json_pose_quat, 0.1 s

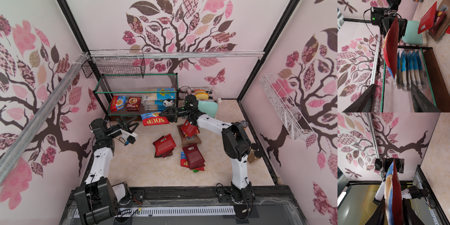R 352 100 276, -26 96 0, -1 0 -100, 29. L 322 241 279, 59 -81 -6, -9 1 -100, 58. Camera -123 61 883, 64 0 -77, -2 -100 -1
{"right": {"position": [0.352, 0.100, 0.276], "rotation": [0.701, -0.700, -0.092, 0.096], "gripper": 0.029}, "left": {"position": [0.322, 0.241, 0.279], "rotation": [0.191, -0.250, 0.683, -0.659], "gripper": 0.058}}

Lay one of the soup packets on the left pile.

{"right": {"gripper": 0.025}, "left": {"position": [0.317, 0.233, 0.280], "rotation": [0.187, -0.260, 0.695, -0.644]}}
